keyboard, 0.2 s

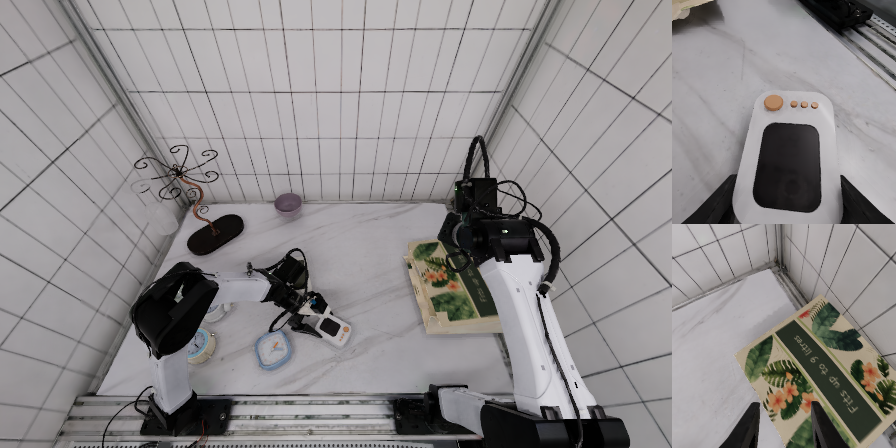R 302 485 383, 35 72 60, 87 0 -50, 36. L -36 769 271, 76 55 -35, -42 1 -91, 65. Camera 800, 0 76 65, 100 0 0

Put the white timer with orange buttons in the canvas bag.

R> x1 L> r4 x22
